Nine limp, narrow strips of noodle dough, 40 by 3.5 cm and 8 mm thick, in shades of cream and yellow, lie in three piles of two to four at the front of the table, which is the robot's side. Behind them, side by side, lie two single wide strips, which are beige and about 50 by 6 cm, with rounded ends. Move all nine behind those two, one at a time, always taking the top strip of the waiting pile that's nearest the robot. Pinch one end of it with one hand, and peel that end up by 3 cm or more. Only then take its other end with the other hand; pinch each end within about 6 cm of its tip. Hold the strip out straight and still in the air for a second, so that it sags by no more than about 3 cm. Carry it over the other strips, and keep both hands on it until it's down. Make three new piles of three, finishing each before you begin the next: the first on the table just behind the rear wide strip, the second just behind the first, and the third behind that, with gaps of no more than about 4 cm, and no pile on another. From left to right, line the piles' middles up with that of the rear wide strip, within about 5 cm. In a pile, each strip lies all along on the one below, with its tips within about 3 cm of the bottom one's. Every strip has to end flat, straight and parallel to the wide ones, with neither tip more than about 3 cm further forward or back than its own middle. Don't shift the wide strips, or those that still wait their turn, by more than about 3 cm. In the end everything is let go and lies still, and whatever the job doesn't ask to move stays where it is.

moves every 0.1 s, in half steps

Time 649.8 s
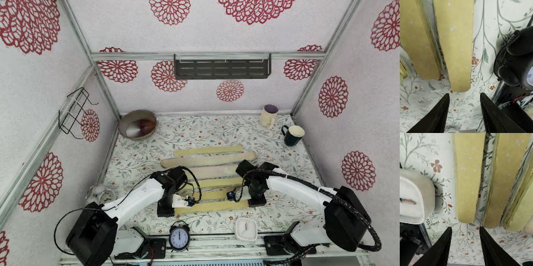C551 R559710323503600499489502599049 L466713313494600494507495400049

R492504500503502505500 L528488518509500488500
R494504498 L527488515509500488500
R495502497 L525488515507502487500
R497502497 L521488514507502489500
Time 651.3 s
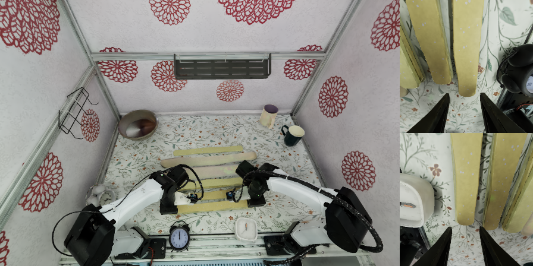C551 R558711323501600500490500599049 L470712316501600500507500400049

L491542496498496501500
L487538493497496503500
L487536493495496505500
L488530491495496505500
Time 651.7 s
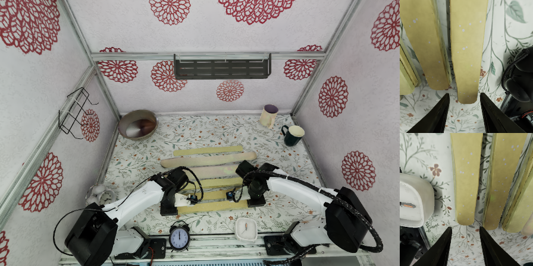C551 R558711323501600500490500599049 L470716316501600501507501400049

L486526490495496505500
L486522490495496505500
L486518490495496505500
L486516490495498505500
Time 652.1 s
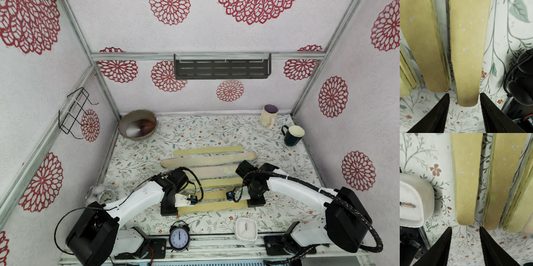C551 R558711323501600500490500599049 L470717316501600501507501400049

L486516490495498505500
L486516490495498505500
L488514491495498505500
L493508494
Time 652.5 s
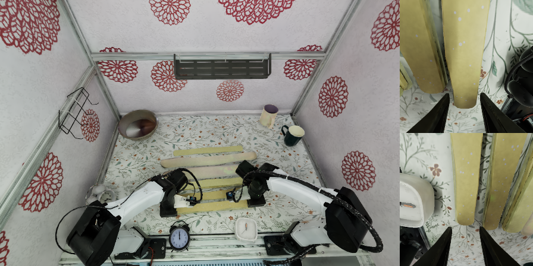C551 R558711323501600500490500599049 L468718315500600499508499400049

L497504497
hold
hold
hold
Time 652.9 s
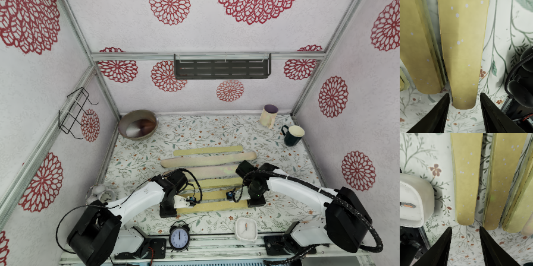C551 R558711323501600500490500599049 L468719315499600498508498400049

hold
L499500502500500500478
L500500500500500500478
L500500500500500500488
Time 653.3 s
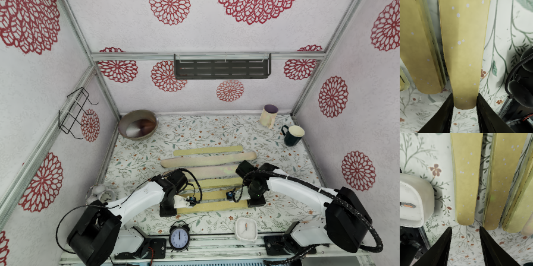C551 R558711323501600500490500599049 L468719315499600498509498400035

L500500500500500500493
L500500500500500500493
L500500500500500500493
L495488495497500503490
L493476488495500505490
R493512502501504502500 L499456489495500505490
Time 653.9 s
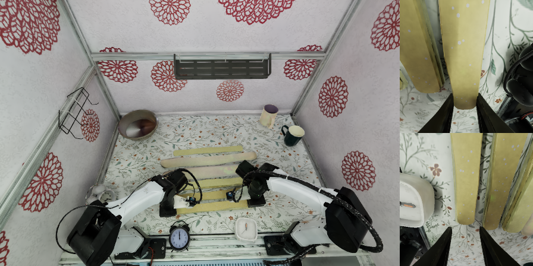C551 R558711323501600500490500599049 L468718314498600497509497400035

R484522506503506503500 L508436494
R484530506503508503500 L522432504502500499490
R483534508503508503500 L530438510505500497490
R490532508502506501500 L521458506
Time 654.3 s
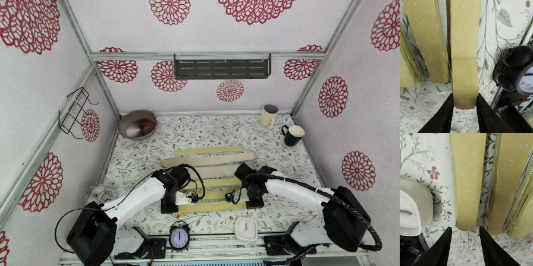C551 R557714322501600500492500600049 L471710315498600498509498400035

R494528507 L512474501
R494520507500504500500 L503486497
R497516505 L503488497
R497512505 L502488499
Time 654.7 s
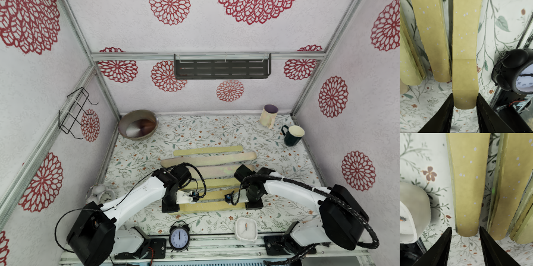C551 R557716322501600500492500600049 L471709315499600498510498401035

R497510505 L502488499
R497510505 L502490499
R497508505 L502492501
R497508503 L502496501
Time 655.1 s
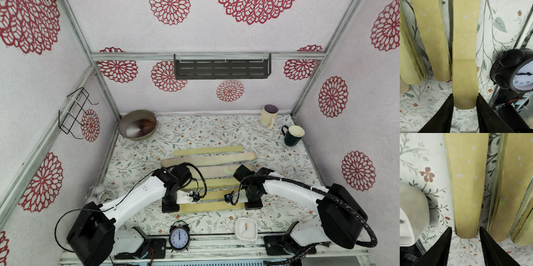C551 R557717322501600500493500600049 L472708315498600498510498401035

R499504504
hold
hold
hold
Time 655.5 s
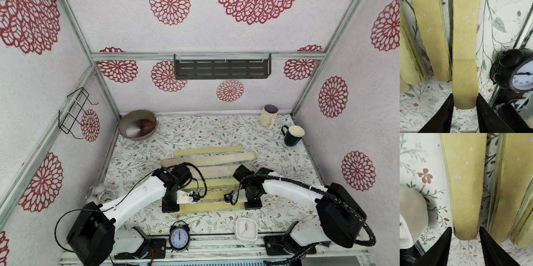C551 R557718322501600500493500600049 L472708315498600498510498400035

hold
R500500500500500500478
R500500500500500500478
R500500500500500500488
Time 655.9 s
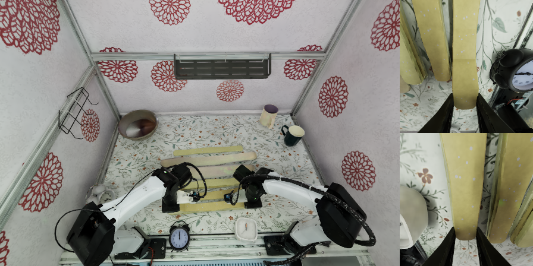C551 R557718322501600500493500600035 L472708315498600498510498400035

R500500500500500500492
R501500498500500500492
R501500498498500499493
R506490493497500497490 L496496499
R514480487493500494490 L490494497
R514456485493500494490 L483488495500502500490
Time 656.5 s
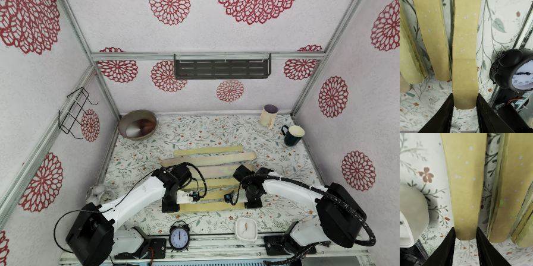C551 R557717322502600499493501600035 L472707315499600498510499400035

R516432488493498494490 L477486494
R508422494498498499490 L472486495
R509422496 L472486495497506503490
R511440497502498501490 L477490494495506503490
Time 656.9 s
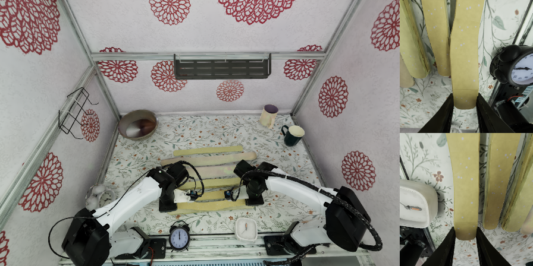C551 R556708322500600499493501600035 L470705316500600500510500400035

R510454501 L481494495497506503490
R513468499 L483496494497504503490
R512474501 L487498493497504503490
R513480499 L487500493495504503490
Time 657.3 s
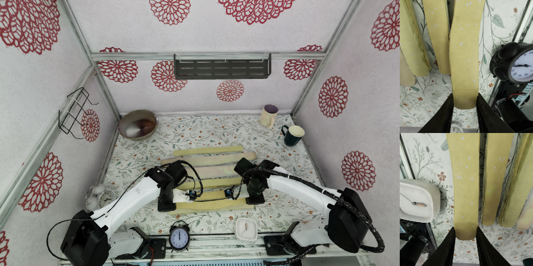C551 R556705322500600499493501600035 L469704316500600500508500400035

R513482499 L487500493495504503490
R512482501 L487500495495502503490
R512482501 L489502493
R510484501 L493502494
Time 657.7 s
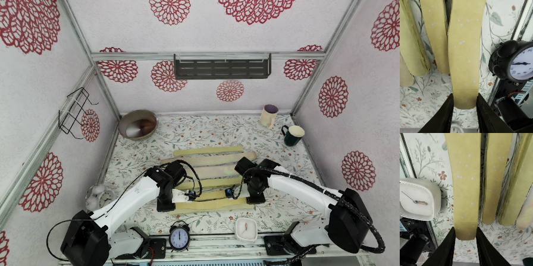C551 R556704322500600498493502600035 L468704315501600499508499400035

R508490500 L495502497
R507496498 L495502497
R506500500 L497502497
R504500499 L496502499
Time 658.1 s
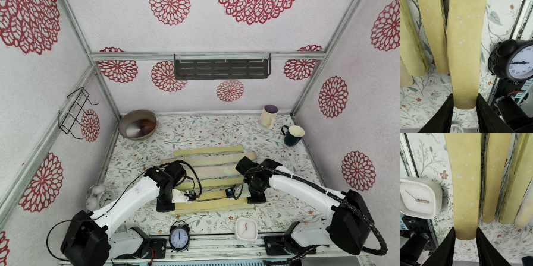C551 R556703322500600499492501600035 L468704315500600498507498400035

R504500501 L496502499
R504500501 L496500499
R504500501 L496502499
R504500501 L496502499
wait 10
R500502515502500501490 L500500516502500501490
R500502531 L502500533
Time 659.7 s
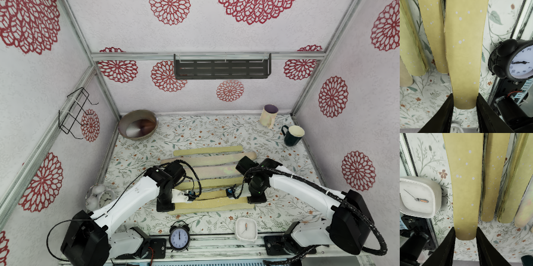C551 R557702323500600500493500600035 L468704316500600498508498400035

R501502566506500502490 L503500569506502500490
R503508592 L505500599508504500490
R503512625505498497490 L502500629508504502490
R502514643505496497490 L501500647510506503490
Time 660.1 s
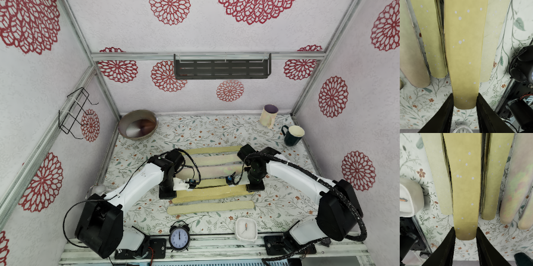C551 R557702338499600501496499600035 L468705330501600498510498401035

R503514654507494498490 L500500659510508503490
R507514657509492496490 L499500661512508503490
R507514655507492496490 L497500661511510505490
R509514653505492495490 L496500658509508504490
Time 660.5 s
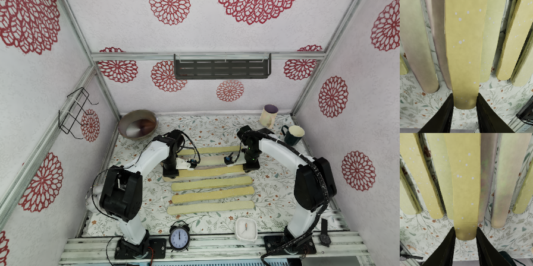C551 R558702363499600504495496600035 L469705355500600501509501400035

R509516649503494497490 L495502654507508504490
R510518643501496496490 L493502651505506505490
R509522639501496496490 L495506645505506503490
R507526638502496499490 L496508644507504504490
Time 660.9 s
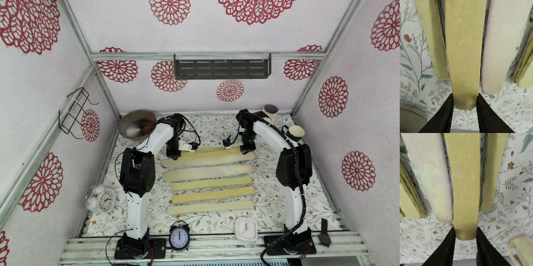C551 R559702388500600507495493600035 L470705381500600505508505400035

R506554611 L495534612503504503490
R502580585 L496560588499504502490
R501596544490498499490 L497576545492504500490
R497596526490498499490 L495578526492504500490
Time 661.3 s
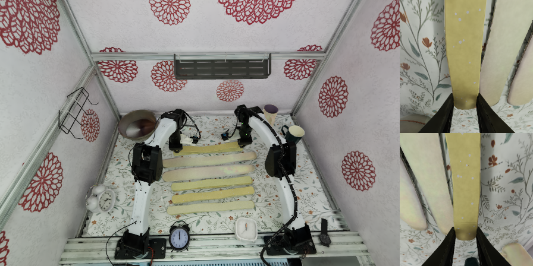C551 R559710400501600506494495600035 L470714393498600503507503400035

R498576514491498502490 L495558513494502498490
R498556514 L496540514499500498490
R497542518 L495526517
R497536518 L495524517
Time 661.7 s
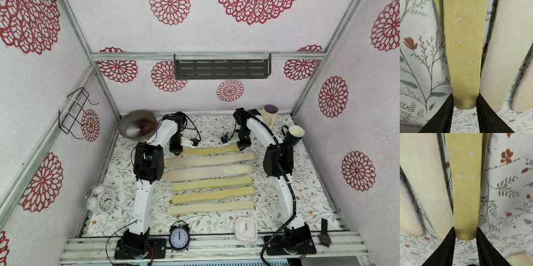C551 R559715399502600502493498600035 L470718393498600500506500400035

R498536516 L494522517
R498536516 L494522517
R498536516 L494520515
R498534516 L496520515
R498532514 L496518514
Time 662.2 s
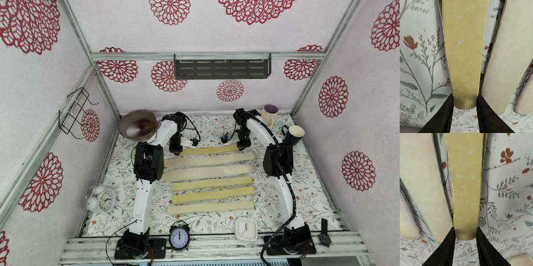C551 R559717400501600503493497600035 L470720394498600501506501400035

R497524510 L498512508
R498512506 L498504506
R499502504 L501500504
hold
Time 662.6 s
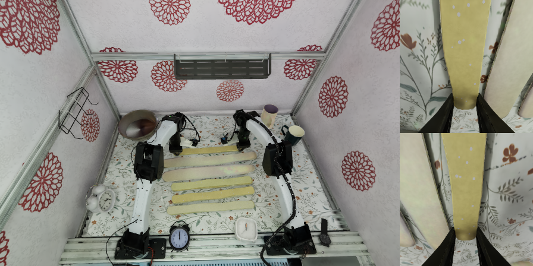C551 R559719401500600503493497600035 L469721394499600501507501400035

hold
hold
R499498502498502499514 L499500502500500500514
R499498502498502499511 L501500502500500500511
R498498499498500499507 L502500501501500498508
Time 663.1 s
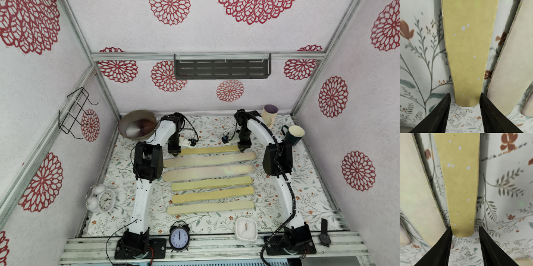C551 R561720403501600504494497600046 L467721395497600501508501400046

R486498492 L517498498
R474496489 L526494496500506494500
R477496492 L523494498500504494500
R479498494 L523494498500504494500
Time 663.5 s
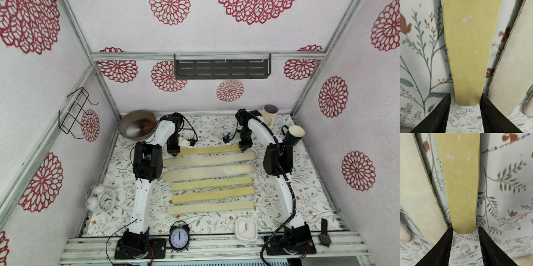C551 R563719402502600503495497600045 L466721395497600501508501400046

R481482493501498504500 L518476496501504496500
R488466491503498503500 L510458492503502497500
R493414496515500504500 L504410493513500499500
R493364502528502505500 L501364496525500498500
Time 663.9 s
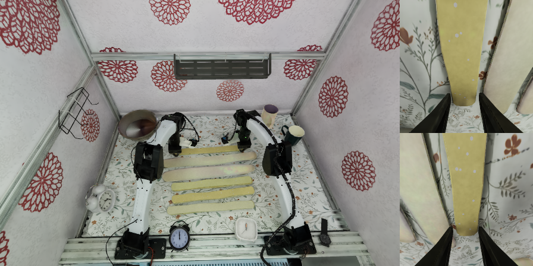C551 R561717401502600503493498600045 L468718394498600500506500400046

R490358452529502508500 L503358449528498497500
R486370403527502507500 L501376401525498498500
R490414350514500504500 L497426346510496501500
R486448348512502503500 L499464338504494499500
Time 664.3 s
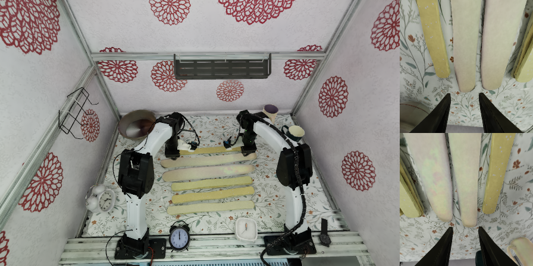C551 R559702380501600505491495599045 L469702374499600505504505400046

R489478344505504503500 L495490336500492500500
R494488341501506502500 L494496335498490499500
R494486341501506502500 L495490336498490499500
R493482339503506503500 L498488334499488498500
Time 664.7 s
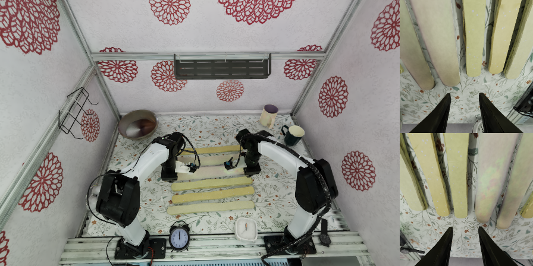C551 R559702351503600500490501599045 L468702344497600500503500400046

R487486344504508507504 L503494339501488496500
R484492349506510510500 L503502339500486494500
R481526390507510512500 L505534379502486492505
R482558425507512512500 L505566419502484492505
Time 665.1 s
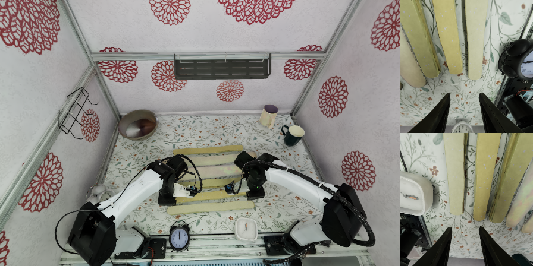C551 R557704326503600499488501599049 L468705319498600499503499400049

R493566463504512507500 L499572458499484498500
R500556485503512505500 L497562481500486500500
R493526504506510508500 L504530501505490497500
R492512508506506508500 L505516505505492495500
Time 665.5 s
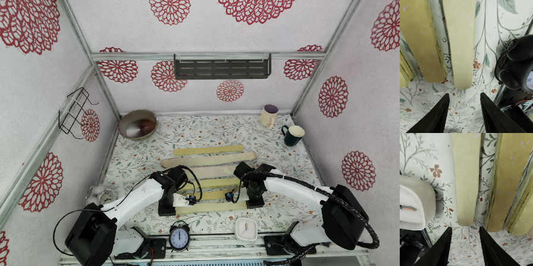C551 R558712322503600498492502600049 L467713314497600496507497400050

R492506506505504505500 L504506507505494497500
R495504503503502505500 L501504504503494497500
R498504499 L499504502502494499500
L499504502
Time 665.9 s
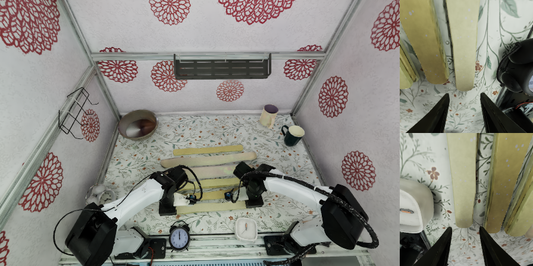C551 R557713322503600499492501600049 L468713315498600498508498400050

L498504499
hold
R498496501
R498496501
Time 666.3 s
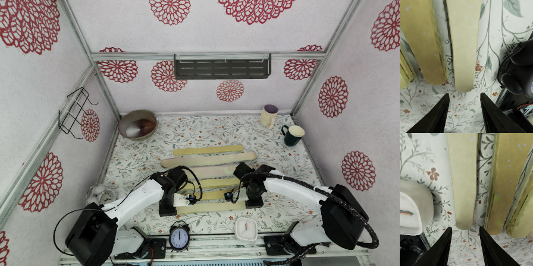C551 R557713322502600499493501600049 L468714315498600498509498400050

R499496502
hold
hold
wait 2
L507512506502504499500
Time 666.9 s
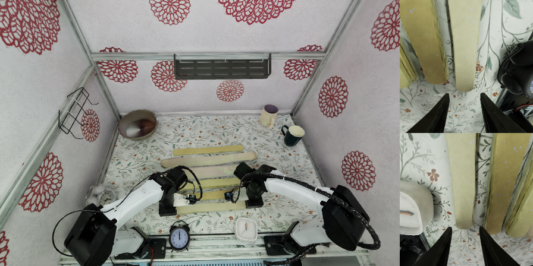C551 R557713322501600500493500600049 L468714315499600498509499400050

L516522510505506497500
L514530510502506499500
L513534507
L507530504
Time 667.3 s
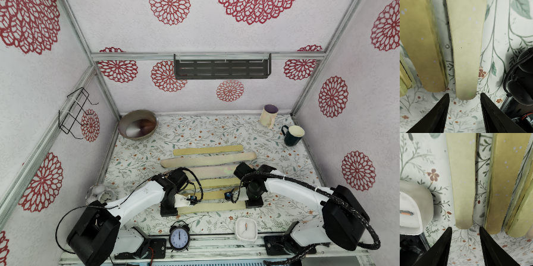C551 R557713322501600500493500600049 L469718315500600499508499400050

L504524501
L502516501498504501500
L502512499
L502510499
